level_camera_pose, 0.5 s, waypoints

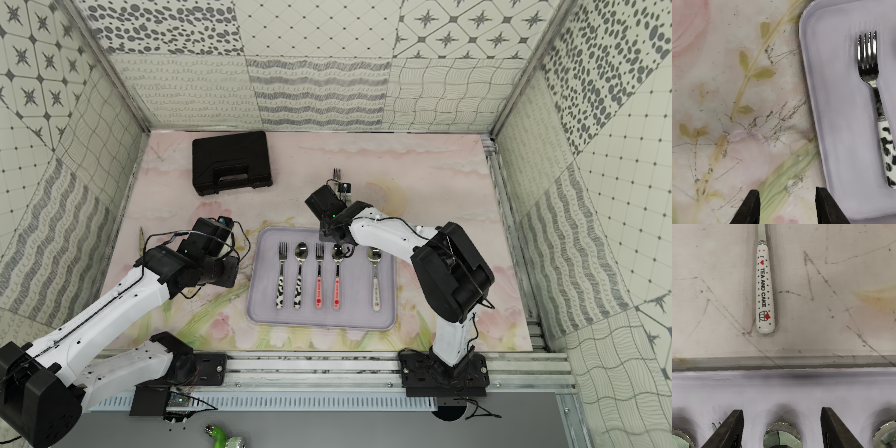R 28 863 456, 1 89 46, 100 2 -7, 48. L -245 820 330, 9 91 40, 98 0 -22, 34. Camera 929, 2 88 48, 100 -2 0
R507716364501589546600502493048 L439705332509591540598500478034

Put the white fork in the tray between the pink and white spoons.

R505721390500590544600502496049 L439705332509591540598500478033
